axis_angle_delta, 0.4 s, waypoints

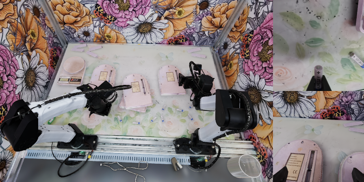R 388 -289 115, 94 18 -30, 18 -98 -5, 93. L 154 181 61, 11 -4 -99, -25 -97 2, 9. Camera -167 -12 842, 51 2 -86, 4 -100 0

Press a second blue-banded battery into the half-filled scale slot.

right position: 0.0 0.0 0.0; rotation: 0.06 -0.82 0.56 0.1
left position: 8.0 0.0 3.9; rotation: -0.04 -0.88 0.47 7.7; gripper: 0.0
